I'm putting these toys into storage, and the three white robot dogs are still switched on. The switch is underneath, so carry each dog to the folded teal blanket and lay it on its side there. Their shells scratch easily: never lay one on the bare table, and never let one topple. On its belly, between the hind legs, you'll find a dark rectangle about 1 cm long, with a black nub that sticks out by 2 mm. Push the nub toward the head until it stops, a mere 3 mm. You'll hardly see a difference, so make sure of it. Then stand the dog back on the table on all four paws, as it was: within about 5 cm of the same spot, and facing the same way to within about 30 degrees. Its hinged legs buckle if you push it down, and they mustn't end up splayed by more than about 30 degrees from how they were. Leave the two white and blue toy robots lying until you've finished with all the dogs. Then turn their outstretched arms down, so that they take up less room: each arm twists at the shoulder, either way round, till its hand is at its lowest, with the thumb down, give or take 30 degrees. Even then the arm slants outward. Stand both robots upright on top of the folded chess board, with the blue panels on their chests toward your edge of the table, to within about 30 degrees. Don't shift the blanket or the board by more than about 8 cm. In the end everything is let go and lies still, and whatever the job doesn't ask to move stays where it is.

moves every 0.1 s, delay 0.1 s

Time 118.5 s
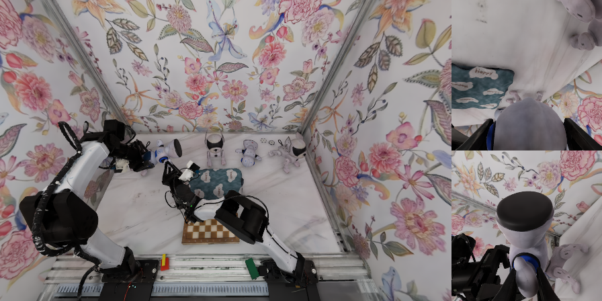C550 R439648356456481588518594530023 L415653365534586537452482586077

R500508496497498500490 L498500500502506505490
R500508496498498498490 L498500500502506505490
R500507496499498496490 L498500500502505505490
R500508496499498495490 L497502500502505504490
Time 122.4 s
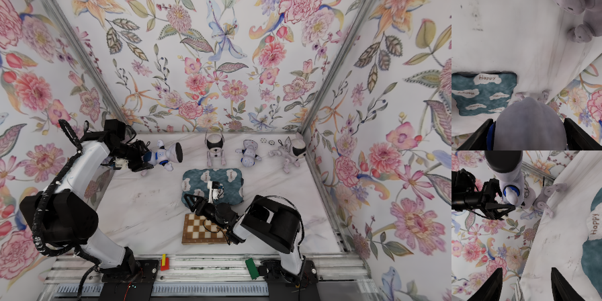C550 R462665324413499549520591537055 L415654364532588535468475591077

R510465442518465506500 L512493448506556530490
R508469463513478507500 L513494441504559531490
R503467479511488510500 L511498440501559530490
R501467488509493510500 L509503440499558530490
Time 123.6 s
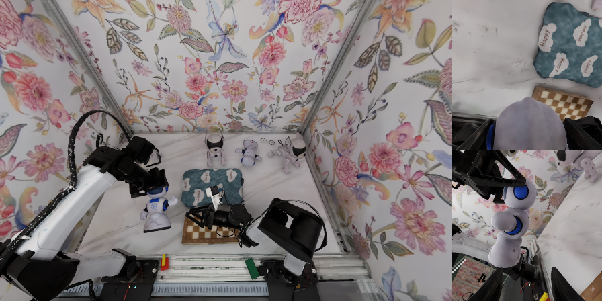C550 R466658308401492514501585553055 L435648324512598514594484531077

R499497500 L489509492497503508490
L489508493497503508490
R498502501 L489508493497502507490
R498504502 L489508493497502507490
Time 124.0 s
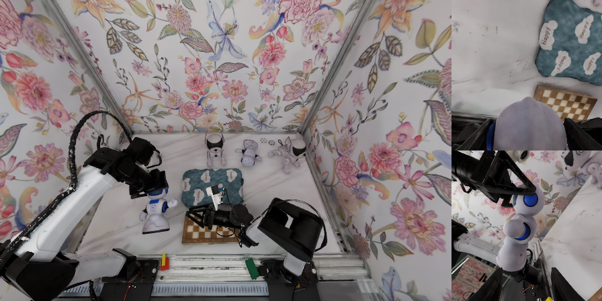C550 R466655308402489514498584555055 L434649324511598514595485529077

R499504502 L491507493497502506490
R499504501 L494504495498501504490
R499505500 L497501497
R499505500
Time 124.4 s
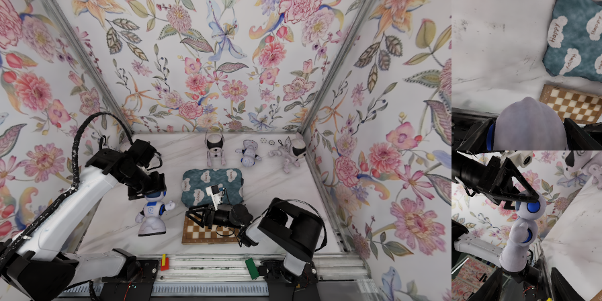C550 R466655308402488514498584555055 L432650322506599511596491528077

R500505501
R500503501
R500503501
R500502501
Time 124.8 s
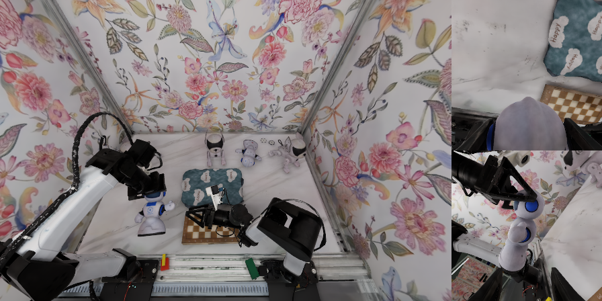C550 R466656308402489514498584554055 L432650322505599511596492528077

hold
hold
hold
hold
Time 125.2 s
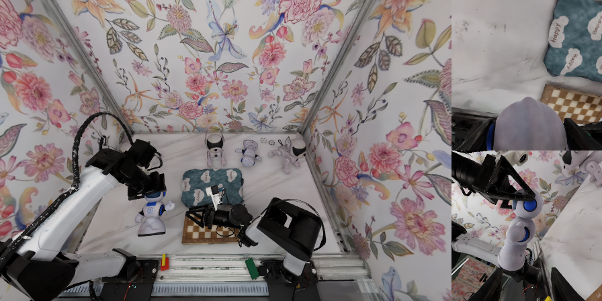C550 R466656308402490514499584554055 L432650322505599511596492528077

hold
R497496502500502498500
R494492504500503496500
R490483505499505494500
R486473503499506492500
R479476502499505492500
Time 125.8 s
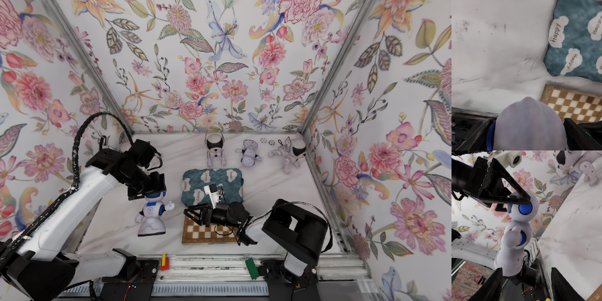C550 R464654309402494517503586551055 L432650322505599511596492528077

R475486503498504491500
R471503506497503491500
R470510505498502492500
R475511504499501495493
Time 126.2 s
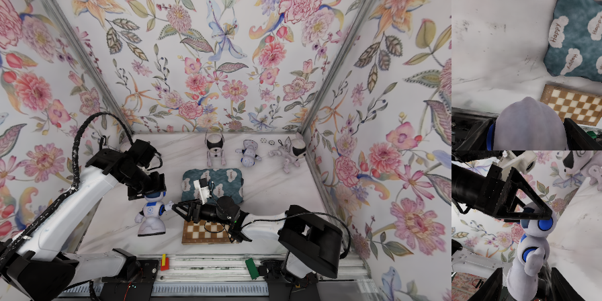C550 R454646310402499518508586550055 L432650322505599511596492528077

R482510502500500496493
R492504500501500498495
R496499500
R498497499
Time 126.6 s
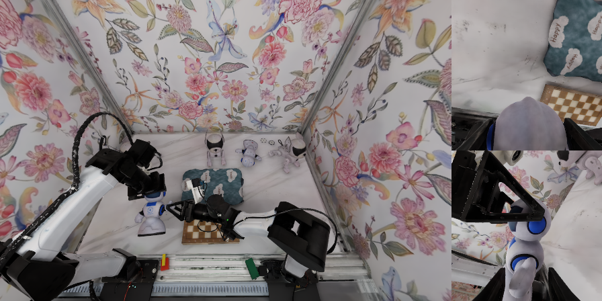C550 R450650311402503518511587548048 L432650322505599511596492528077

R498497499
R498497499
R498497499
R498497499
R499498499
hold
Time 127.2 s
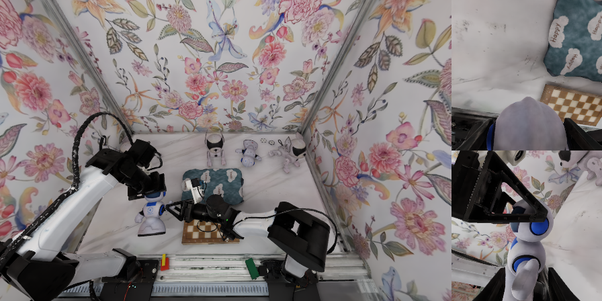C550 R449649311402502518511586549048 L432650322505599511596492528077

hold
hold
R500500499499499501483
R500500498498498502483
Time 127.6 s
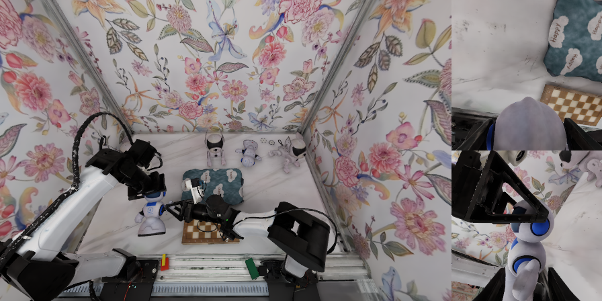C550 R449649311402502518511586550041 L432650322506599511596492528077

R500500499500498502473
R500499499502498503481
R500497499518498500489
R501495498534499496489
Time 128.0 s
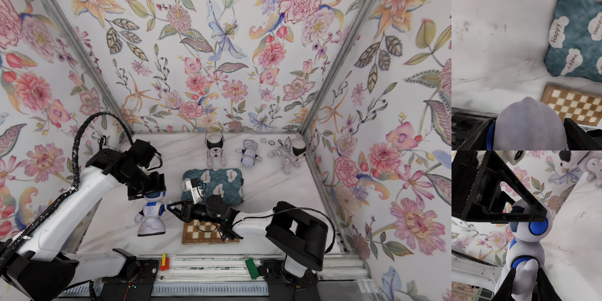C550 R449650311402502518511585551025 L432650322505599512596492528077

R501494496554500491489
R501493494569500488490
R500494492575500486490
R500494490578500486490
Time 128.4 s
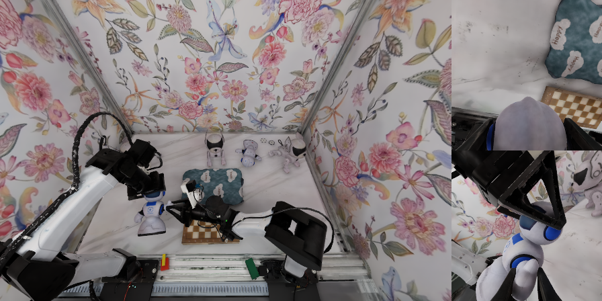C550 R448648310402500519517543589025 L431650323504599513595493530077

R501495489578500485490 L502500498
R501497488578499485490 L503500497499503499490
R501499486577499485490 L503501496498504499490
R502501485577498484490 L504501495498505499490
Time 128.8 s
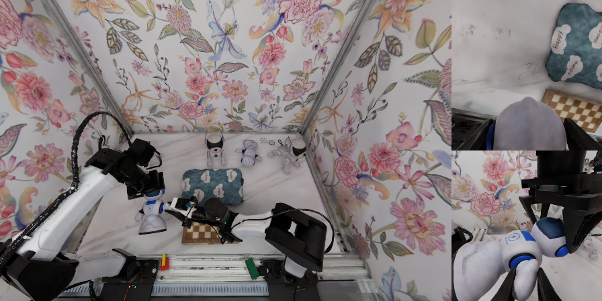C550 R447648307402500521520479596025 L430650324503599514594492532077

R502503485577498484490 L504501493497505499490
R502504485577497484490 L504501493497506499490
R502506486577496484490 L504502493497506499490
R502508487577496484490 L503502493497506500490
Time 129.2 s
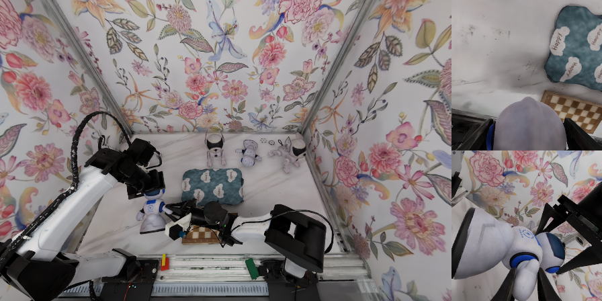C550 R447649304402500521510413548025 L431650324504599515594491532077

R502510490574497485490 L502502493497504500490
R502511495570498486490 L500502494
R503511498552499490490 L499501496
R504509501534500493490 L499501498499497500490
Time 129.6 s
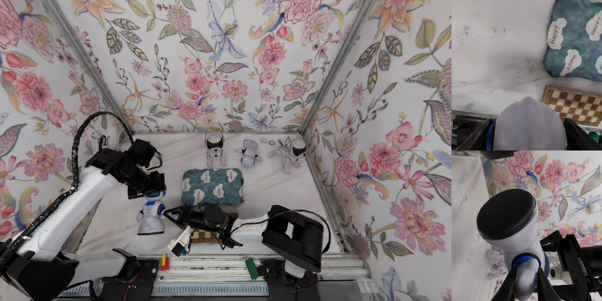C550 R446653300401501517496402482024 L432650322505599512597492525077

R504506501519500496490 L499501500500496500490
R504505502509500498490 L499501502501496500490
R504504503504501499490 L500500502501496499490
R504503503 L500500503501496499490
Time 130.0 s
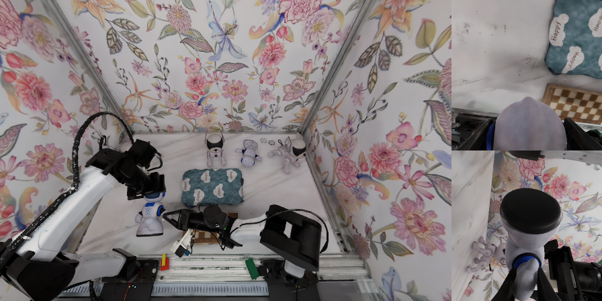C550 R446654300401501516494406466024 L431650322504599511597493524077

R504503503 L500500503501496499490
R504503503 L500501503501496499490
R504503503 L500501504501496499490
R503503504 L499500504502496500490
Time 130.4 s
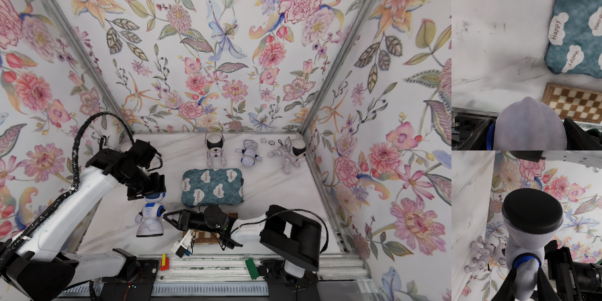C550 R447654299401501515494406465024 L432650321505599510597493525077

R502502504 L499499505502497500490
R501502504 L498499505502497500490
R501502504 L498499505502498500490
R501502504 L498500504
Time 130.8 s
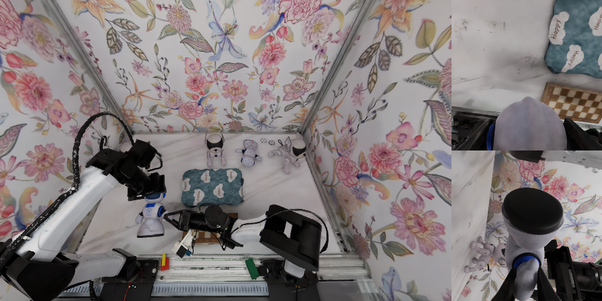C550 R447654299401500515495406465024 L432650321505599510596492526077

R501502503 L498500503
R500502502 L499500502
R500502501
R500502502
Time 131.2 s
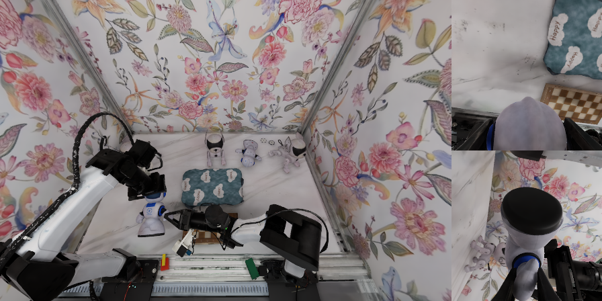C550 R447654300401500515494406465024 L432650322506599511596492526077

R500502501
R500502501
R500502501
R500502501
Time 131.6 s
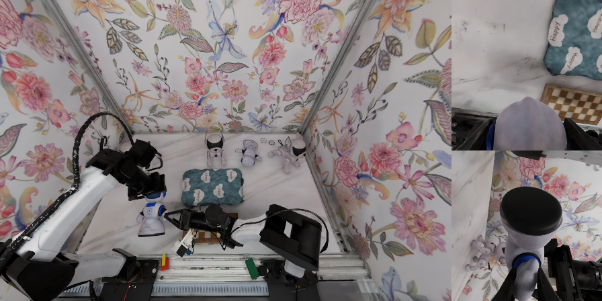C550 R447654300401500516494406466024 L432650322505599511596492526077

R500502500
R500502500
R500502500
hold
R500502500
L505499498500506494490
L511499496499512486490
L512498496501515477490
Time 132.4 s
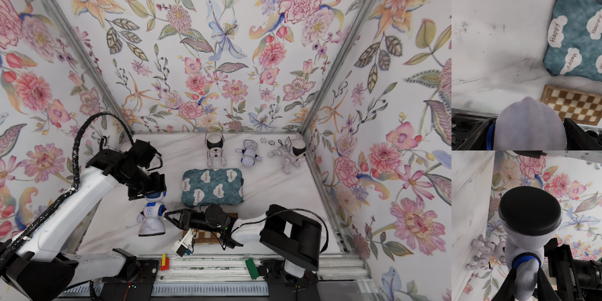C550 R447654300401500517494406466024 L432651322508599512596489525077

L512496497502516471490
L509496498503512475490
L505497499502508481490
R500501499500499500514 L503498499501504489490
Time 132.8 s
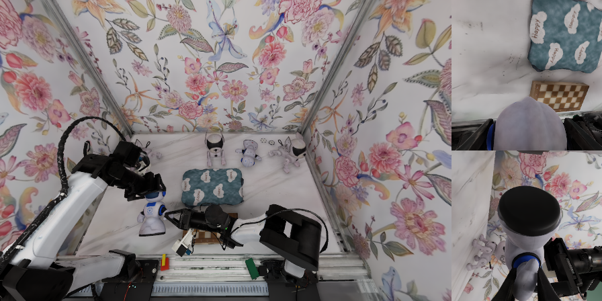C550 R447654300401500517494406466024 L433651322531594513593467519077

R500501499500499500507 L501499499500502494490
R500500498500499500527 L501498499500502497490
R499497495501497501520 L502499498500503498490
R507496492501496501515 L502499498501504498490
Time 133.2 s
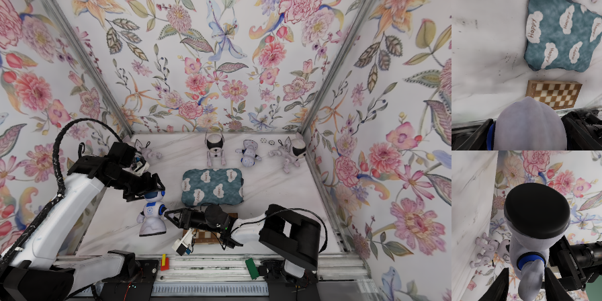C550 R447656302402502519491406467053 L432651322534593513591464521077

R514495490501496502500 L502499499501504498490
R529494488499496503500 L502500499501505499490
R540485487498497505500 L502500500501505499490
R550481494490502508500 L500500500501504500490
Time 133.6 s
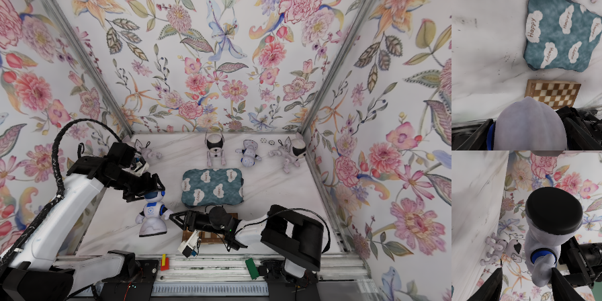C550 R456661301402508520486405471055 L433650322535593513591463521077

R553477501483507512500 L498501500501503501490
R554482514472514515511 L497501500503503507490
R555488525463520517511 L496500500506504512490
R552493535459524519512 L501495499514508521490
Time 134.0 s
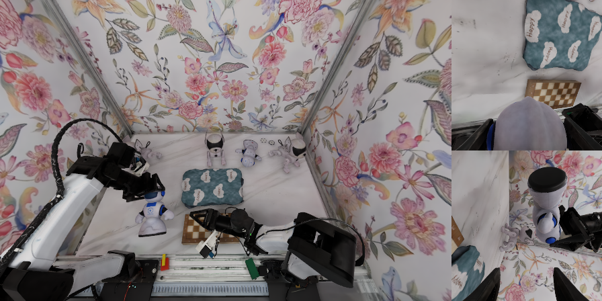C550 R474661304406509532490401496065 L432650322533594514592465518077

R549498539457527521507 L506490499522511527490
R545503541457528523510 L512484500531513528490
R544507541457528524507 L513481504538512526490
R543507542460530527509 L515478508543509520490
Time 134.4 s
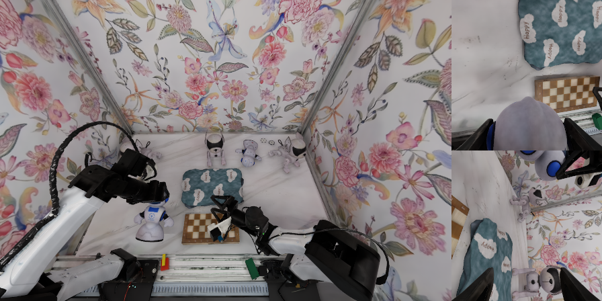C550 R488662317417512554508406533076 L438648317518595527598482496077

R543507542462531529506 L518475512546506514490
R542508541465531532510 L521471514549502505490
R542509543467532534507 L525466514551500498490
R541510544470533536509 L527463513551495490490
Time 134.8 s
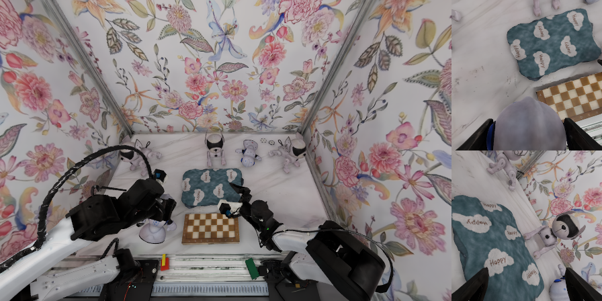C550 R504667333439521577550435557089 L447646311516579559596502471077

R539508546472534537505 L529459511550492482490
R537503550478535540505 L531460509546488476490
R537501552481536541500 L531461505543486471490
R537505554485535540500 L529467503536484469490
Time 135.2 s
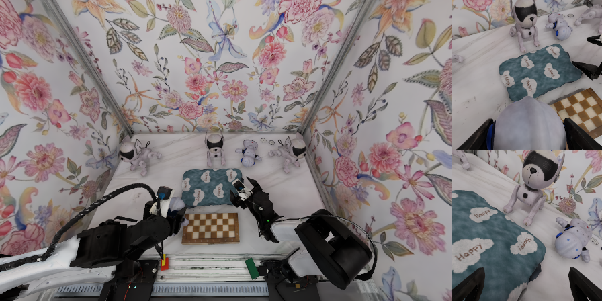C550 R518675348464531588585472544095 L458645309528550582594504466077

R537504555489535539500 L526474501530484468490
R531505556493531533500 L520484502522485471490
R525506556496527527500 L516492501516487475490
R514502545500517517500 L509494502511489479490
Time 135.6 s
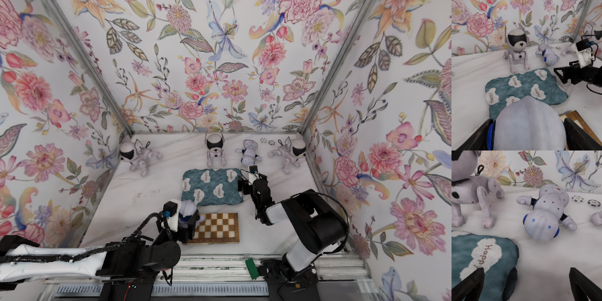C550 R529681364485535592599502515095 L467648307531531590595495469077

R507499535502509508500 L504495503509491483490
R501494519503503504500 L500492504507492485490
R497490512503501502500 L498490503507492488490
R495488508504499502500 L498485503506492490490
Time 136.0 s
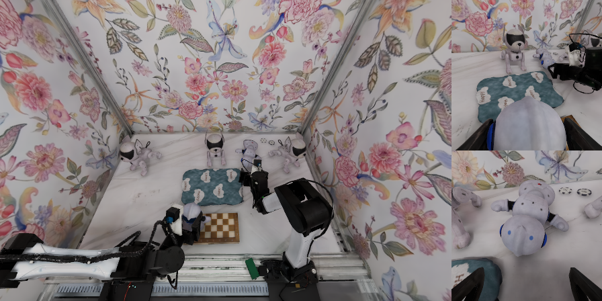C550 R533684372494537593599510503095 L469653307532525591595488470077

R495488507504499501500 L496484503506492492490
R494487507504499502500 L496484503506492493490
R494487507504499502500 L495484503506492493490
R495488507504499501500 L495485503506493493490
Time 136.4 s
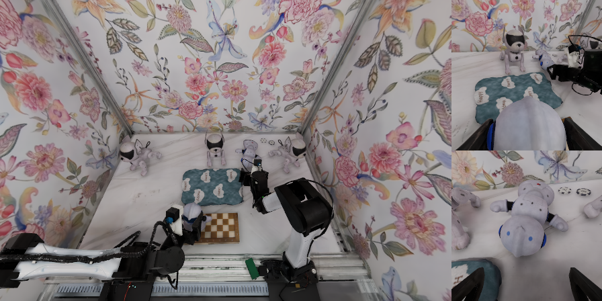C550 R533683373494537593599511502095 L470653307532524592594486470077

R496491504503499501500 L495485503506493494490
R498494502 L495487503505493495490
R498496501 L495489503504494496490
R499496501 L496492502503495498490
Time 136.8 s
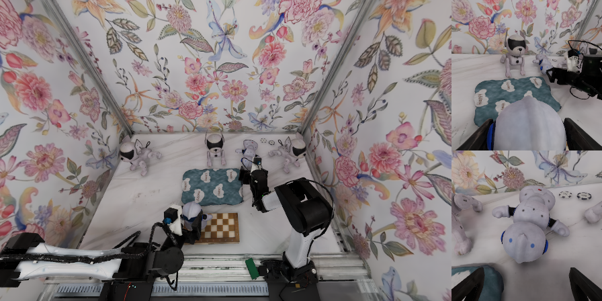C550 R533682374494536593599511502095 L469651307531520593595483473077

R498496501 L497494502502497498490
R499497501 L499496501
R499497500 L500498500
R499498500
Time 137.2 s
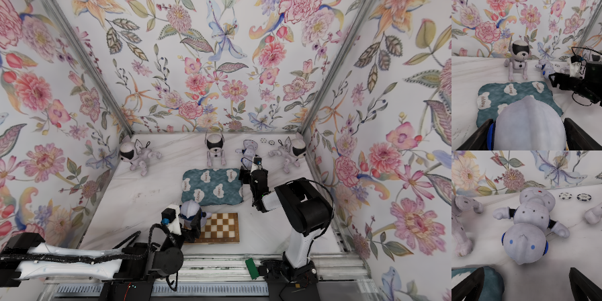C550 R533682374494535594599512503095 L468649308527517595595481476077

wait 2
L501502500
L502504500
L502508500
L502513500499501501490
L501516500
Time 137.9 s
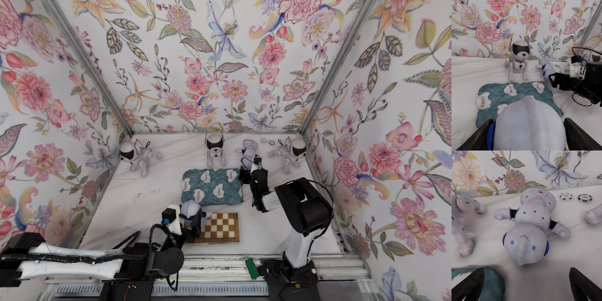C550 R533682374493534594599512503095 L469649308527517595595481476077

L500518500
L500515500
L500512500
L500508500
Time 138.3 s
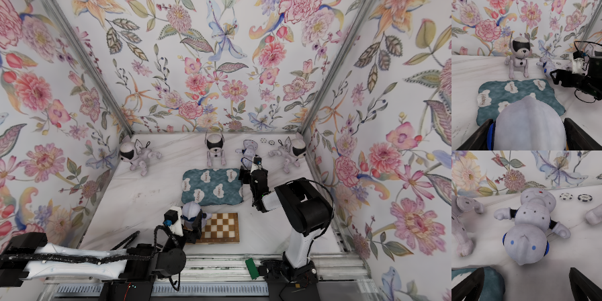C550 R533682374493534594599512503095 L469653308527517595596483476077

L500507499
R499499500 L499506500499501500514
R498500500500499502500 L499506500499500499511
R497501503499498506500 L497504498499499496519
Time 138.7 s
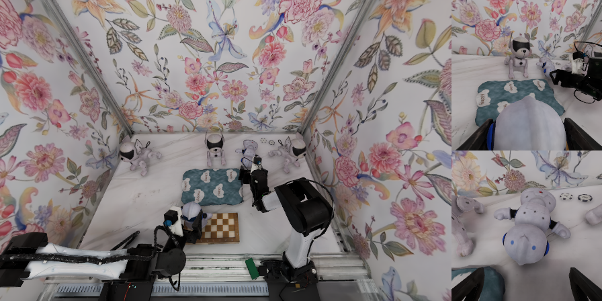C550 R533682374493534594599512503095 L469652308527516595595480476088

R495502506498497509500 L495504496498499495509
R495503513496497513500 L492502489498499494505
R498506519495498515500 L489499484497498493500
R501514522494499511500 L489497482497499494500
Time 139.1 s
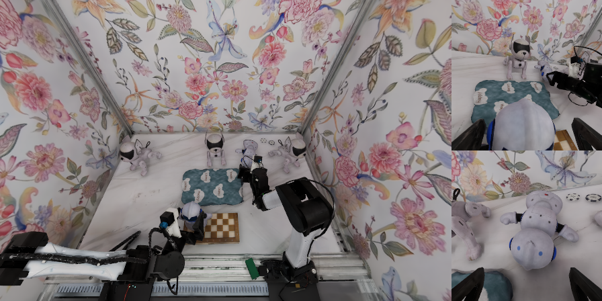C550 R531679377487533594598520506095 L468651306527515595593473477096

R501525521493499505500 L489496483497498495500
R499533519492499501500 L487500485498498498500
R498533518492500499500 L486503486498499501500
R498528516494500499500 L485506488499499504500
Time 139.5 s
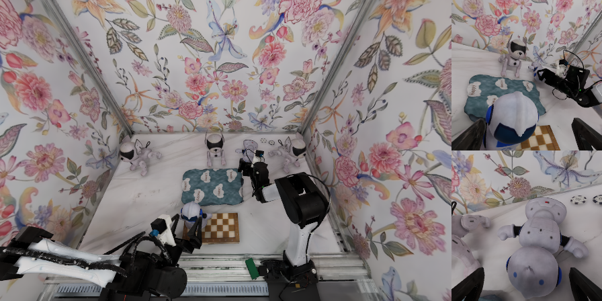C550 R531681385485533593596527506095 L468647299530515594589460478096

R499526514495501500500 L484506490499499506500
R501525511495501500500 L483505492501499510500
R502524509494501499500 L482503493503499514500
R503521506495501499500 L482502497505500520500
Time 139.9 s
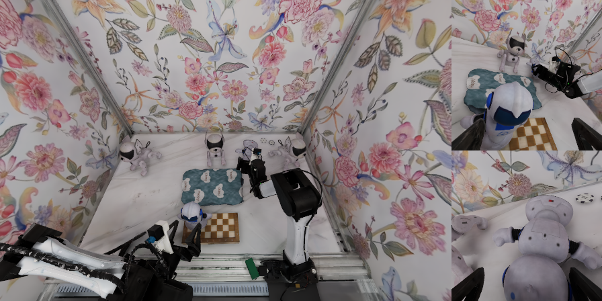C550 R530684390485533593596527506095 L468647294531517593588459478096

R502519504495501500500 L482500499508500526500
R502521501495500499500 L483500503507500522500
R503521500495500499500 L486500503506500517500
R503521499495500499500 L488501504504500513500
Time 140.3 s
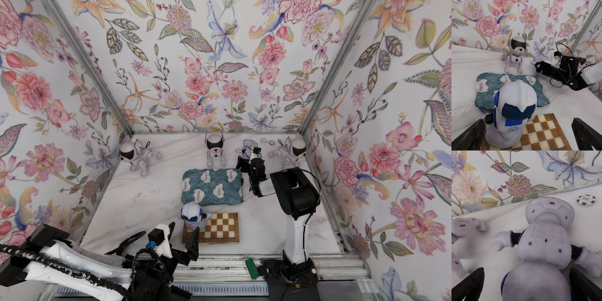C550 R530684392485533593596527506095 L466647293529518594593472476096

R503519499495501499500 L490501503503500511500
R503519499495501499500 L490501503503500510500
R502516499496501499500 L490501503503500510500
R502511499497500500500 L491501503503500509500
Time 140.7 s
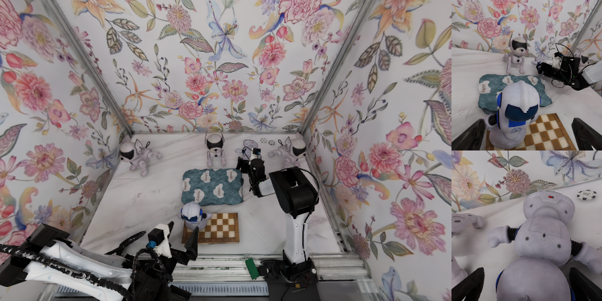C550 R530688391485536592596526505095 L465647293529518594594475476096

R501504500 L493501502502500507500
L495501501501500505500
L496501501501500504500
L497501501
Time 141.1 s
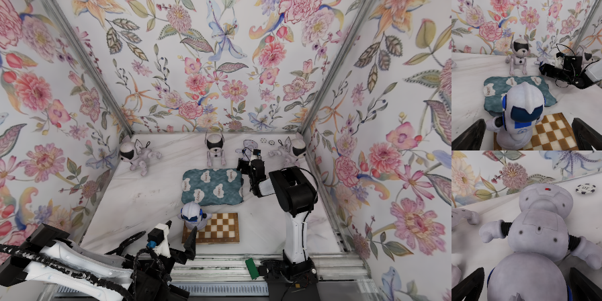C550 R531689392486537592596526504095 L464647293528517594595481475096

L499502500
L500501500
hold
hold
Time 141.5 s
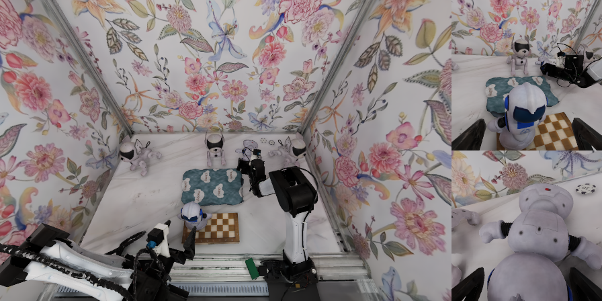C550 R531689392486537592596527504095 L463647293528517594595482475096

R500500500500500500460 L498500502496499510500
R500500500500500500460 L495499504494499521500
R500500500500500500460 L491487511486497533492
R499500500500500500460 L488475517480495541492
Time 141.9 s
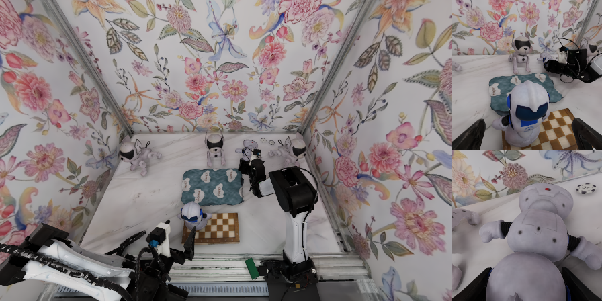C550 R531689392486537592596527504078 L462646294524525594597494477093

R500497500500500500460 L485468525474495544487
R500494500 L482472528470498548492
R499484500 L480483532467505549488
R499474500 L483491533464511548492
